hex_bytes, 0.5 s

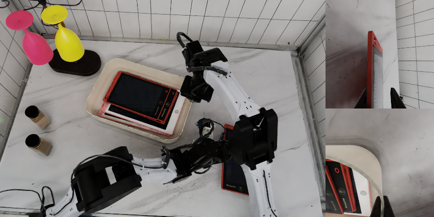R 119 805 417, -6 100 1, 94 6 -35, 3. L 235 816 244, 81 43 39, 49 -87 -7, 27. Camera 877, 1 90 43, 100 -1 0

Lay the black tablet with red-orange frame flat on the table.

800800800800800800FFF8446BC5F093B831854B22
